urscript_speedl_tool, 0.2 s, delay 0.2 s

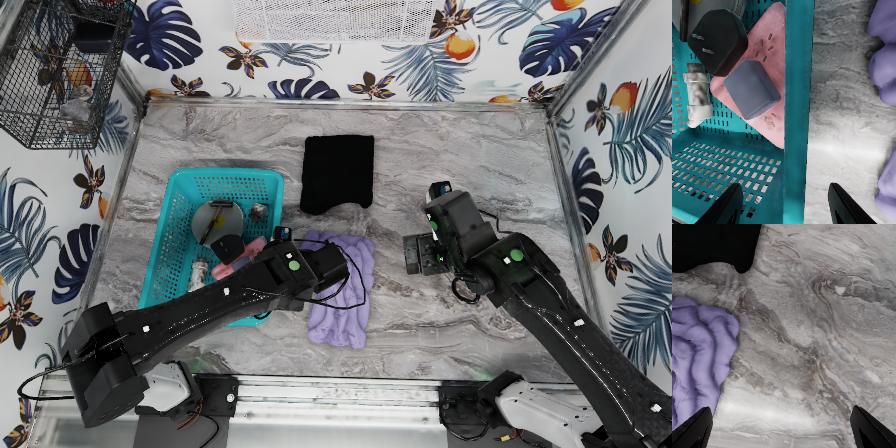R 177 675 261, -7 88 47, 99 0 16, 91. L -137 752 197, -34 91 24, 94 35 -1, 57. Camera 871, 0 91 41, 100 1 0

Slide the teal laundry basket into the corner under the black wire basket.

speedl(in_tool([0.000, 0.000, 0.000, 0.00, 0.00, 0.00]), a=5) # right
rq_move(4) # right
speedl(in_tool([0.003, -0.002, 0.045, -0.02, 0.00, 0.01]), a=5) # left
rq_move(112) # left
